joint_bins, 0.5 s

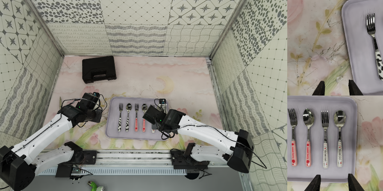R joints 60 68 52 -61 22 58, 167 -140 138, 41 -1 -91, 0 -100 1, 40. L joints -30 60 41 -47 -8 -15, 217 210 110, 40 -9 -91, -22 -98 0, 34. Camera -113 -36 929, 48 -2 -88, 0 -100 2

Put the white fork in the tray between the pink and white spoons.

done
